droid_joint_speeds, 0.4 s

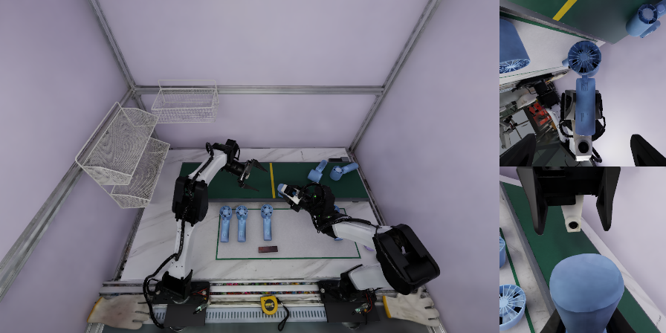R joints 20 82 30 36 -22 -37, 349 -94 158, 68 68 -27, 70 -51 49, 35. L joints -19 133 119 -70 69 -66, 390 6 178, -27 -89 -36, 76 -43 49, 82. Camera -118 64 894, 63 -1 -78, -1 -100 1

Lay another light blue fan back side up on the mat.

[0.12, 0.14, -0.10, 0.44, 0.04, 0.20, 0.77, 0.00, 0.00, 0.00, 0.00, 0.00, 0.00, 0.11]
